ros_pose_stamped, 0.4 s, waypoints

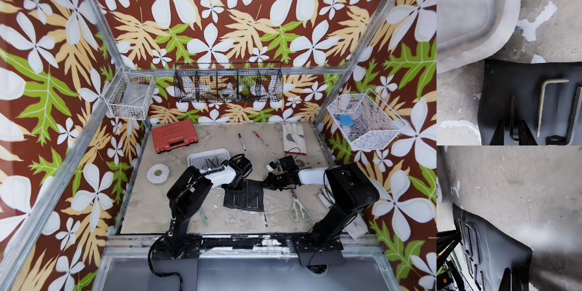R 275 -120 17, 13 68 -72, -11 -71 -69, 0. L 274 41 21, 19 -2 -98, -16 -99 -1, 15. Camera -118 114 892, 61 -1 -79, -5 -100 -2
right_pose: {position: {x: 0.2755, y: -0.1200, z: 0.0168}, orientation: {x: -0.924, y: 0.075, z: -0.039, w: 0.373}}
right_gripper: {position: 0.0000}
left_pose: {position: {x: 0.2740, y: 0.0413, z: 0.0215}, orientation: {x: 0.992, y: -0.081, z: 0.094, w: 0.002}}
left_gripper: {position: 0.0152}

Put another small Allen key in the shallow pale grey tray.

right_pose: {position: {x: 0.2693, y: -0.1272, z: -0.0036}, orientation: {x: -0.936, y: 0.086, z: -0.022, w: 0.339}}
left_pose: {position: {x: 0.2722, y: 0.0420, z: 0.0185}, orientation: {x: 0.993, y: -0.082, z: 0.088, w: -0.003}}
left_gripper: {position: 0.0000}
